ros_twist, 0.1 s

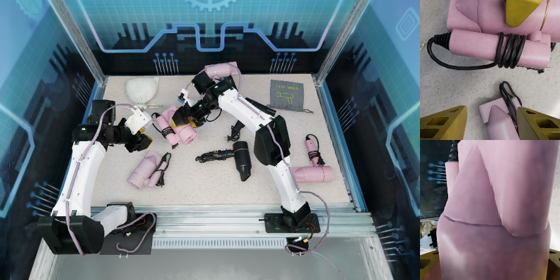R 328 118 177, -29 76 -57, 41 -44 -80, 65. L 262 232 219, 45 -45 -78, -75 -66 -5, 43. Camera -172 -1 943, 50 0 -87, 0 -100 0

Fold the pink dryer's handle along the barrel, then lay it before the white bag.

right_twist: {linear: {x: 0.097, y: 0.075, z: -0.055}, angular: {x: -0.28, y: 0.02, z: -0.35}}
right_gripper: {position: 0.025}
left_twist: {linear: {x: -0.015, y: -0.006, z: 0.038}, angular: {x: -0.41, y: 0.35, z: 0.23}}
left_gripper: {position: 0.085}
